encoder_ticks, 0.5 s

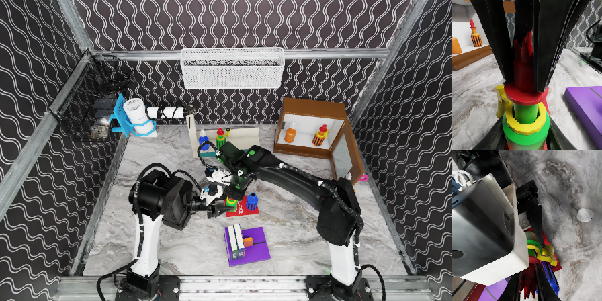R joints 48 116 103 -64 -5 -19, 284 35 132, 9 23 -97, 93 -37 0, 16. L joints -20 125 31 81 65 11, 285 41 59, 8 -99 -10, -100 -8 0, 44. Camera -122 51 888, 62 1 -78, 0 -100 -1
2596,3365,3224,1315,1994,1831,16,1818,3467,2405,2971,2788,2177,44

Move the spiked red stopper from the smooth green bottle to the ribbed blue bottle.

2596,3361,3271,1270,1993,1832,0,1816,3468,2401,2958,2783,2177,33
